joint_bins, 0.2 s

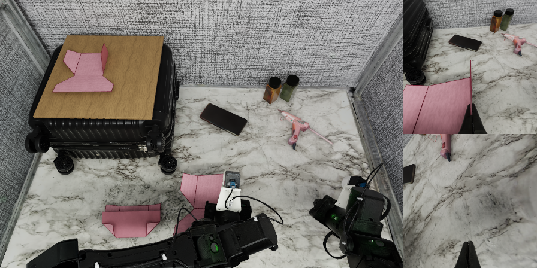R joints -12 53 26 -23 -15 28, 263 -316 92, 66 11 -74, -38 -80 -46, 0. L joints -73 103 77 -28 -54 -48, 259 -61 182, 87 -8 -48, -10 -100 -2, 0. Camera 2 -10 862, 53 2 -85, 2 -100 -1

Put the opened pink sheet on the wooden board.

128 128 128 128 128 128 0 128 127 128 126 128 128 0
